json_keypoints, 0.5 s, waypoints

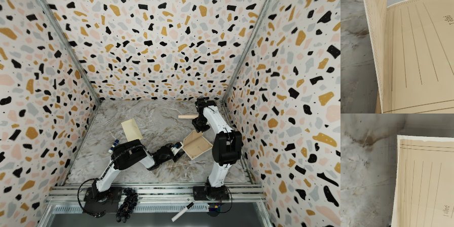R 334 -262 142, -1 0 -100, -86 -51 0, 1. L 261 -160 23, 47 -84 -27, -87 -49 -1, 41. Camera -126 -61 883, 64 -2 -77, -1 -100 1
{"right": {"points": [334.8, -262.2, 262.3, 343.3, -256.3, 142.3, 324.8, -267.2, 142.4]}, "left": {"points": [204.2, -59.9, 56.1, 234.6, -175.2, 23.0, 287.4, -145.5, 23.5]}}

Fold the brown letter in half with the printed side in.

{"right": {"points": [338.5, -255.4, 243.8, 358.1, -243.0, 123.4, 315.0, -268.2, 124.2]}, "left": {"points": [212.2, -56.9, 79.0, 252.4, -167.5, 48.3, 286.6, -148.1, 48.5]}}
